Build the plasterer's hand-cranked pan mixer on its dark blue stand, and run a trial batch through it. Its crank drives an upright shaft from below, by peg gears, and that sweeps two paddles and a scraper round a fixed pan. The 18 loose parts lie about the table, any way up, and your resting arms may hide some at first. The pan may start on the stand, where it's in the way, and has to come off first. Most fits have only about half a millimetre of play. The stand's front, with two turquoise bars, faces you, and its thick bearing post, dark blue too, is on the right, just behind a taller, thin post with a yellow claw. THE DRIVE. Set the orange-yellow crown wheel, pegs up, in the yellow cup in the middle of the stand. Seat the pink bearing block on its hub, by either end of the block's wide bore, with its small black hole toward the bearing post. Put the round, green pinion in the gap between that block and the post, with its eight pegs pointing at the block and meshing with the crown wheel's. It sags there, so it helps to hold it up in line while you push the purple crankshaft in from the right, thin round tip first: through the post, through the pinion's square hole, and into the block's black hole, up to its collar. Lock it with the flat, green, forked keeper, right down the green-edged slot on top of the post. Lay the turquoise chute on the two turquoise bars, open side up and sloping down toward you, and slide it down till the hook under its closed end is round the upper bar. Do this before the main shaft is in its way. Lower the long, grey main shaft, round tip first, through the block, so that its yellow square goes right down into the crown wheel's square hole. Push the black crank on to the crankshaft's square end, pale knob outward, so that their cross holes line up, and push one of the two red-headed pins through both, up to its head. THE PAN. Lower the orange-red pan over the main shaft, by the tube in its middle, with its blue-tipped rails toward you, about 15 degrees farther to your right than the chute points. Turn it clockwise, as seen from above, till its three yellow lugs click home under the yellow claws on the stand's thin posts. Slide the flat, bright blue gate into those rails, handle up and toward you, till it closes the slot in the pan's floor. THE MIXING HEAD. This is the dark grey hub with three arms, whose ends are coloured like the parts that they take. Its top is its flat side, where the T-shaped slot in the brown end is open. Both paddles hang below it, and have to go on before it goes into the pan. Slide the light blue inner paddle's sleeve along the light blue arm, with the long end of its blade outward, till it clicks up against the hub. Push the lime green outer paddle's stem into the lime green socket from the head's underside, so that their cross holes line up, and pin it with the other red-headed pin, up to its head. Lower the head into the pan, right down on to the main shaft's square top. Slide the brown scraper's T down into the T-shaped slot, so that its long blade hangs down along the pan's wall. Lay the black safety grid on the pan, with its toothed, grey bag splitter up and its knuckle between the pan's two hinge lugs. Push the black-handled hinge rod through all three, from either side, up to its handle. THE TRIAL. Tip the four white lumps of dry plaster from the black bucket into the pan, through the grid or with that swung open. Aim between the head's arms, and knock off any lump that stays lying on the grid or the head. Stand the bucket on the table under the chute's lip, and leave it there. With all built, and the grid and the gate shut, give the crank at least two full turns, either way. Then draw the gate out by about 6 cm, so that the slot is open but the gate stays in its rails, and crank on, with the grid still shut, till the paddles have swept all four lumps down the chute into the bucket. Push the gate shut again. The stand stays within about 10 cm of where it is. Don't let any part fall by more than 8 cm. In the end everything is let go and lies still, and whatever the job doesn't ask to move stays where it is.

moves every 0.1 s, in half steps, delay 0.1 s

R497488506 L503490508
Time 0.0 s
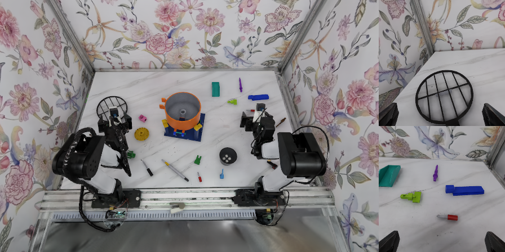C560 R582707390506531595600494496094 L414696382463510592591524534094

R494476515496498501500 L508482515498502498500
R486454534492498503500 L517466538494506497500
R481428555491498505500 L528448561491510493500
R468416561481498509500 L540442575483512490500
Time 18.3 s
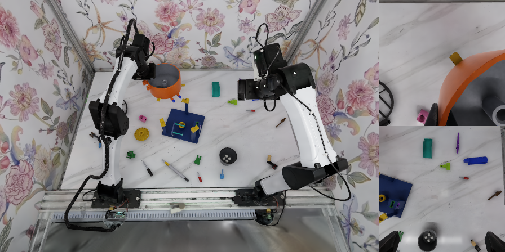C560 R561646370500585552600499501094 L452684424503592540600497500007

L395630542499436506494
L419622527501448506494
L438606520505460505494
L459582513505472505494
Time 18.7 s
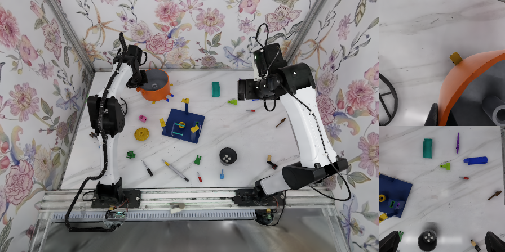C560 R561646370500585552600499501094 L438702428491593535596498528007

L471562510507480505494
L477534511507486507494
L479524507505488507494
L480512505503490508494
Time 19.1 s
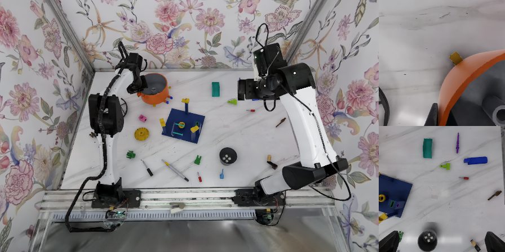C560 R561646370500585552600499501094 L436711429490593536594497534007

L480512501501492508494
L479514497499492508494
L479514497499492508494
L481514494499492506494
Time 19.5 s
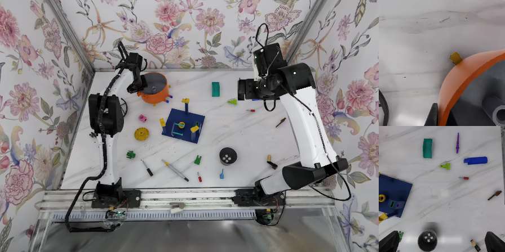C560 R561646370500585552600499501094 L435711430489592537594497535007

L485512496499494504494
L492506497
hold
hold
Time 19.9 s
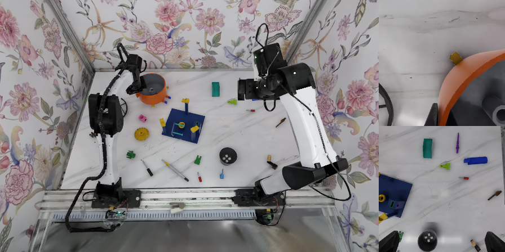C560 R561646370500585552600499501094 L433712429485592537592500538007

hold
hold
L504506497
L504512497500500502494
L504514499
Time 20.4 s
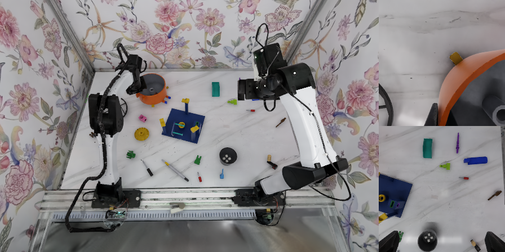C560 R561646370500585552600499501094 L433713429485592537592500538007

L506512501
L504510503
L504514503
L504516501
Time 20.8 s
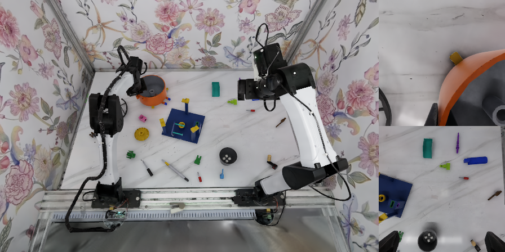C560 R561646370500585552600499501094 L432715428484592536592501539007

L504514503
L506516499
L504514497
L505516493
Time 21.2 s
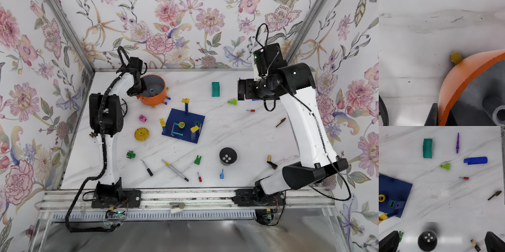C560 R561646370500585552600499501094 L432716430484591538592500539007

L505516493
L505514491
L505516491494502503494
L503516492494502503494
L503514492494502503494
L503514492494502503494
L503514492494502503494
L503514492
L503514492494502501514
L503514492494502501508
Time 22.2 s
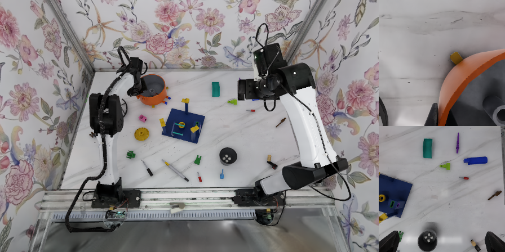C560 R561646370500585552600499501094 L432716430484591539592500539008

L503514492494502501506
L501510494
L501508496
L501510496
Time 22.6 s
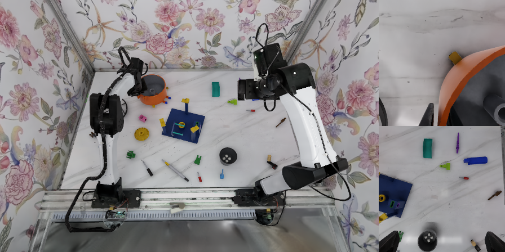C560 R561646370500585552600499501094 L433716430483591538592501539015

L501508496
L505494491
L507474489
L508452487
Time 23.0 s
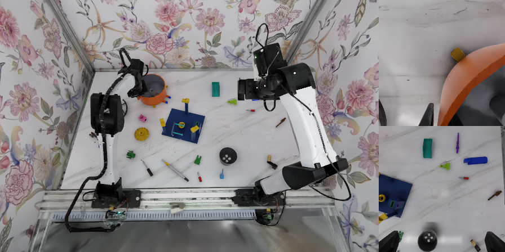C560 R561646370500585552600499501094 L433719428483592535592502539015

L510438485
L510426485506500497500
L508412487510498497500
L505412495514498496500
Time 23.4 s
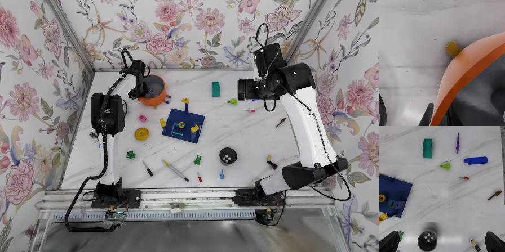C560 R561646370500585552600499501094 L434719425483593531593505537015

L502414502516498496500
L499422506516498498500
L497428508516498498500
L497430510516498496500
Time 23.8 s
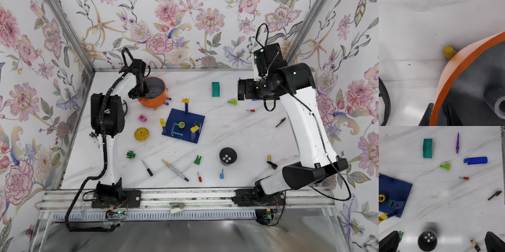C560 R561646370500585552600499501094 L435717423483594530593505537015

L498430512516498496500
L498432512516498496500
L498446512514498498500
L499466510510498499500
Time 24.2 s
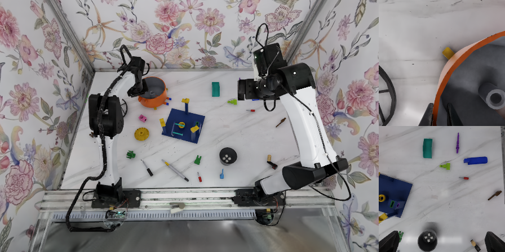C560 R561646370500585552600499501094 L435713423483593533593504537015

L501488506
L499502504
L499506504
L499506504
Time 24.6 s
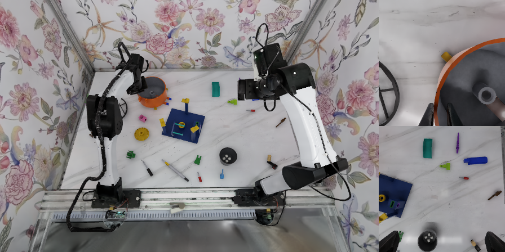C560 R561646370500585552600499501094 L435707425484592537592501538015

L501506504
L500506502
L500506502
L500506502
L500506502
L498506502
L498508502
L500508500
L500508502
L500508500
L498506502
L498506500
L502488498498500500517
L505470493498500498517
L512444466493496495509
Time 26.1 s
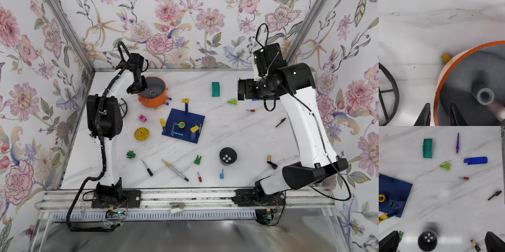C560 R561646370500585552600499501094 L435707425484591537592501538022

L515430433485494492500
L523434386474490487500
L531424353471488482500
L534438328469484478500
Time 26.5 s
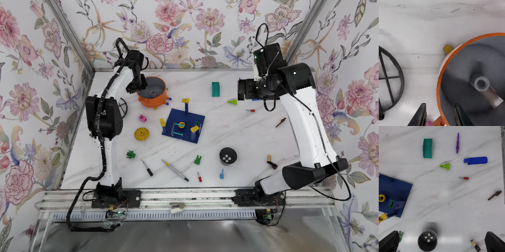C560 R561646370500585552600499501094 L437701419485594532591501542031

L530466312465482476500
L524510313459480477500
L522540318457478479500
L519558340461480483500
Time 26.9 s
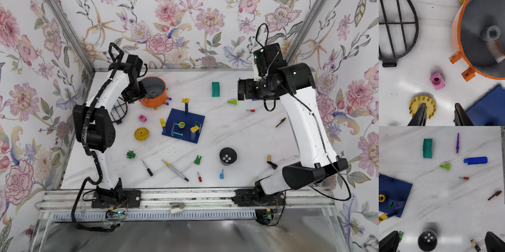C560 R561646370500585552600499501094 L440696395492598518587498549031

L518562358468482484500
L512558393478484487500
L510554420485488490500
L509542448493492491500
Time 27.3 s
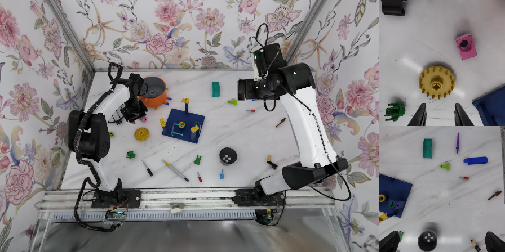C560 R561646370500585552600499501094 L441707376496600501582503557031

L509532462495496493500
L508514473497498494500
L507500477
L507496475
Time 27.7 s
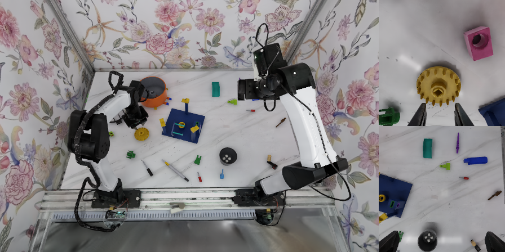C560 R561646370500585552600499501094 L442713374497600501581502559031

L504494471496500497500
L504494467494500497500
L503494465494500497500
L502494471494500497500
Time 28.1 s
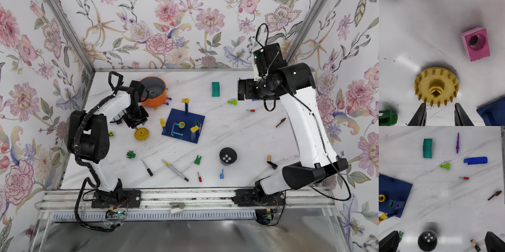C560 R561646370500585552600499501094 L442713374498600502581501559031

L501496478494500499500
L500500484494500499500
L498504488
L499502494
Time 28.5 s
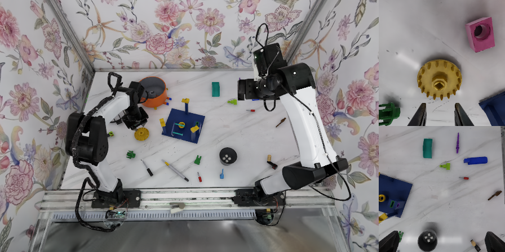C560 R561646370500585552600499501094 L443712371499600500581500559031

hold
hold
hold
hold
L500514502500498500512
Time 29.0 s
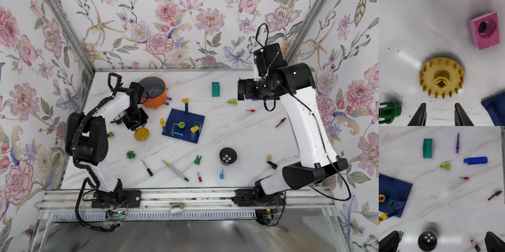C560 R561646370500585552600499501094 L443713370500600499581501559031

L502530502502496500512
L500544502502496500507
L503552506
L504548514
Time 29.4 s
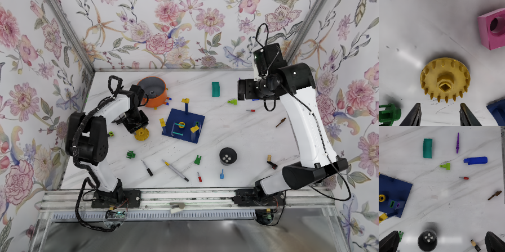C560 R561646370500585552600499501094 L443716368499600498580502560043

L504548516
L504540514
L504532512
L504522512
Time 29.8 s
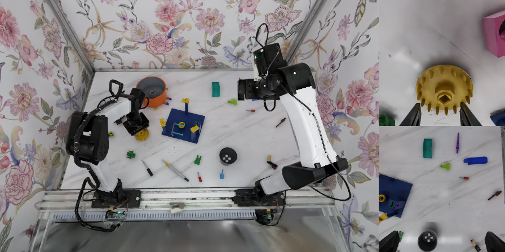C560 R561646370500585552600499501094 L443720369500600499580501561043

L503518510
L503520506
L503520506
L503516504
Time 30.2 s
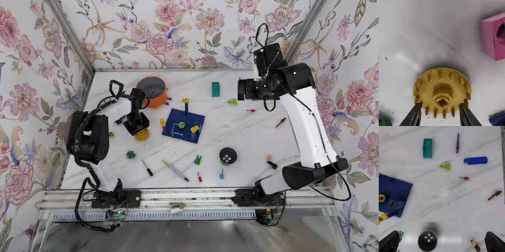C560 R561646370500585552600499501094 L443721370500600500580500561043

L500508502
hold
hold
hold
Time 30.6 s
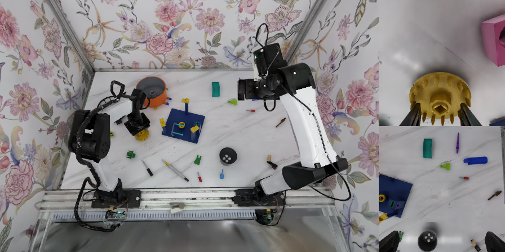C560 R561646370500585552600499501094 L443723370500600500580500561043

hold
L500500498500498500460
L500500498500498500460
L500500500500500498479
L500502498498500498484
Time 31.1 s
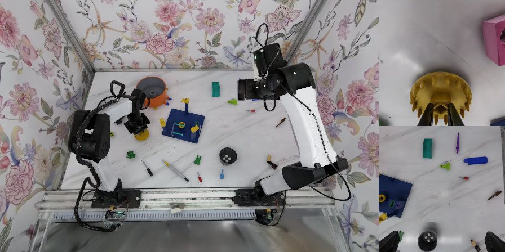C560 R561646370500585552600499501094 L443723370500600500579501561017

L500502500500500498484
L500502500500500498484
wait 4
L500482500
L502464500
L511440511
L522416525502498498490
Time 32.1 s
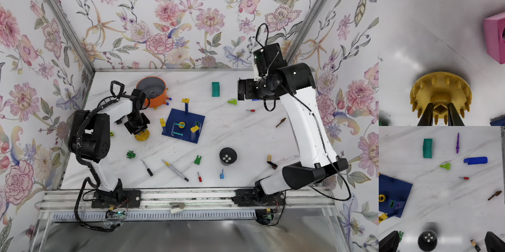C560 R561646370500585552600499501094 L443722370500600498579501561017

L548398556506494497490
L572398569503492496490
L600414568499488494490
L613428558493486493490
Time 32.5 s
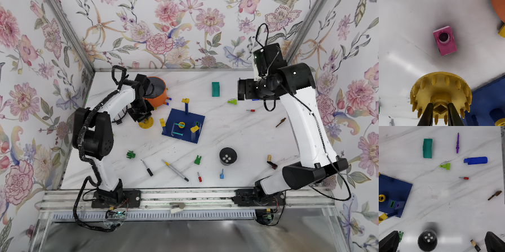C560 R561646370500585552600499501094 L452707382503600505578495562017

L626444538491482493490
L637450526489480491490
L635468498487478494490
L631480483483478494490
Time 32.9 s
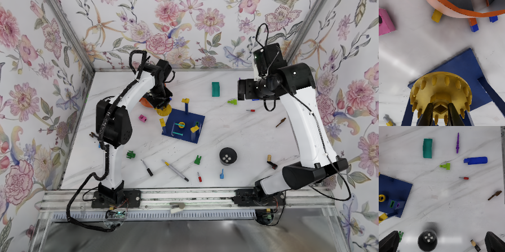C560 R561646370500585552600499501094 L475700392508600505575490565017

L601500456480478499490
L578510447478480503490
L533518445479484507490
L508518457483486506490
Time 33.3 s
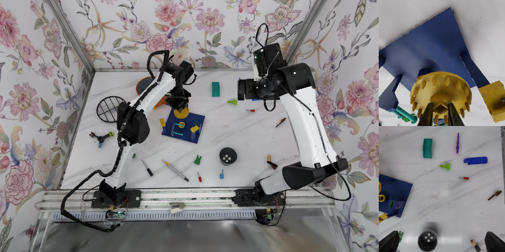C560 R561646370500585552600499501094 L494701388510600498571495570017

L492522471490490503490
L487526479494492503490
L495514491
L502494502511498492490
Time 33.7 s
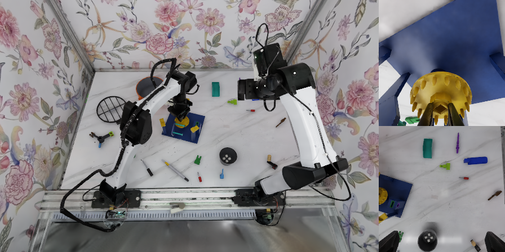C560 R561646370500585552600499501094 L493712381503599487568507573017

L504484497513498490490
L501492492511498492490
L499490494507498495490
L499490494
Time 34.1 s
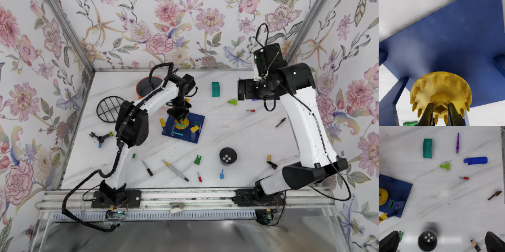C560 R561646370500585552600499501094 L493713381507599491567502574017

L499490496
L499490494
L499490494
L499490496
L499490496
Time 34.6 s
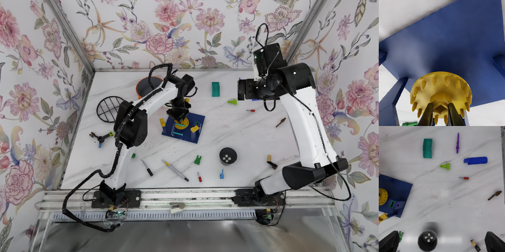C560 R561646370500585552600499501094 L493713381507599492567501574017

L499490496
L499490496
L499490496
L499490496
L499490496
L500490498
L498492500
L498492502
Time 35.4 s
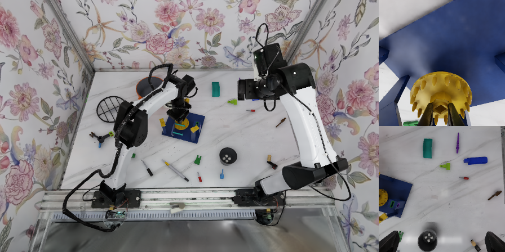C560 R561646370500585552600499501094 L493713380507599492567502574017

L501494504
L501496504
hold
hold
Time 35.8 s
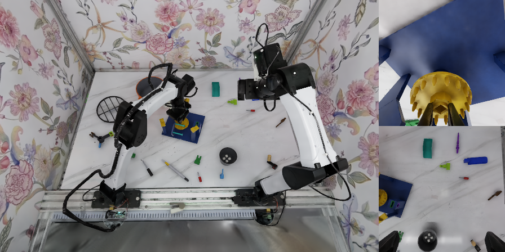C560 R561646370500585552600499501094 L493712380507599492567501574017

L502498502502508500490
L504498499502516498490
L504498499502520498490
L506498497502520498490
L506498497502518498490
L506496497502516498490
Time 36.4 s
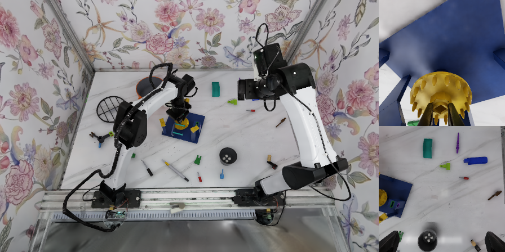C560 R561646370500585552600499501094 L493712380507599492571501570017

L504496497502512498490
L504498497502510500490
L504498499502508500490
L504498497500506500490
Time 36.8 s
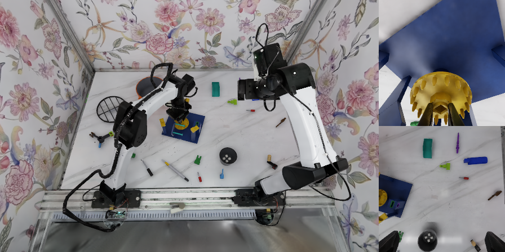C560 R561646370500585552600499501094 L493711379507599492574500567017

hold
hold
hold
hold
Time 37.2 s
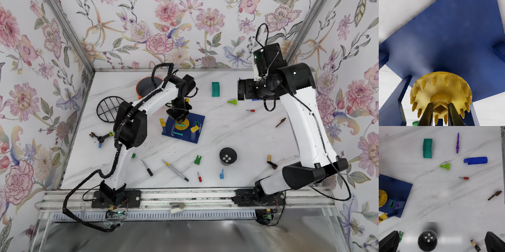C560 R561646370500585552600499501094 L493711379507599492576501565017

L503498504
L503498504
hold
hold
L500504500
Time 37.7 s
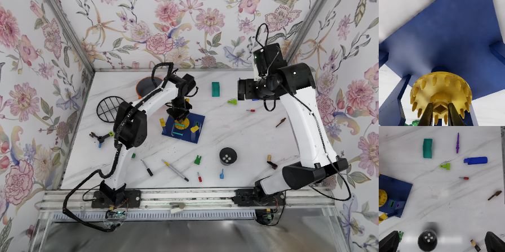C560 R561646370500585552600499501094 L493711379507599492576500565017

L500504500
L500504500
L500506500
L500504500
L500504500
L500504500
L500504500
L500504500
L500504500
L500504500
L500504500
L500504500
L498504502
L496506503
L494506503
L494506503
L494506503
L494506503
L496506503
L496506501
L498506502
L498506500
L498506500
L496506501
L496506501
L498504500
L498504500
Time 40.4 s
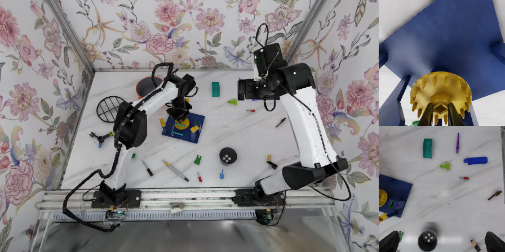C560 R561646370500585552600499501094 L493711379507599492576500565017

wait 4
L500506500
L500510500
L500514500
L500516500
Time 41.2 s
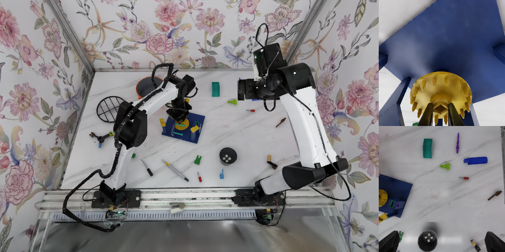C560 R561646370500585552600499501094 L493712379507599492576500565017

L500516502
L502516502
L500518500
L500522500
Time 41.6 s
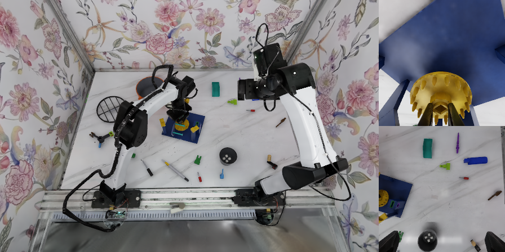C560 R561646370500585552600499501094 L493714379507599492576500565017

L500500500
hold
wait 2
L502500502500500500514
L502500502500500500509
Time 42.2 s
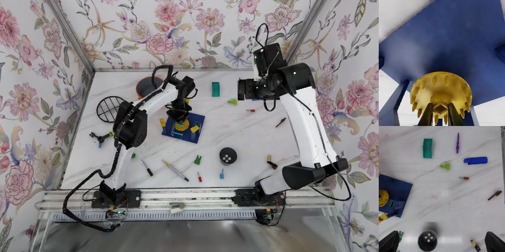C560 R561646370500585552600499501094 L493714379507599492576500565017

L502500502502500500507
hold
hold
hold
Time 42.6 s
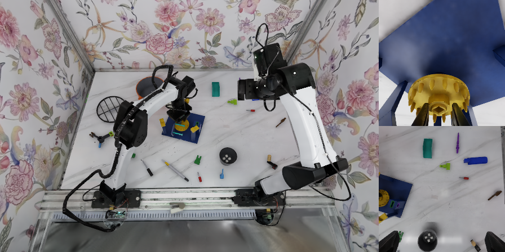C560 R561646370500585552600499501094 L493714380508599492576499565026

hold
L498482498
L496468501
L496454501
L494442503
L494456503
L492474499
